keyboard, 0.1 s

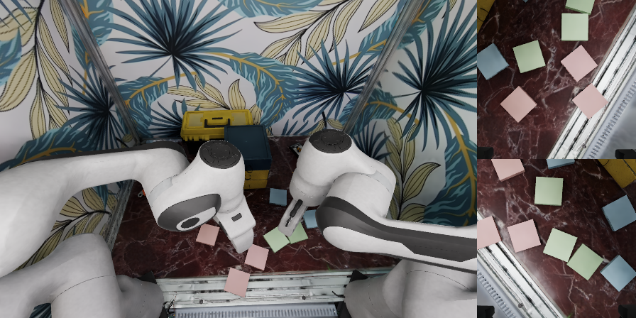R 174 559 264, 2 100 -1, 59 0 81, 78. L -31 555 229, -1 100 -1, 52 0 -85, 78. Camera 872, 1 78 63, 100 -1 0

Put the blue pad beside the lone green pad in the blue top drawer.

L> a1 f11 w9
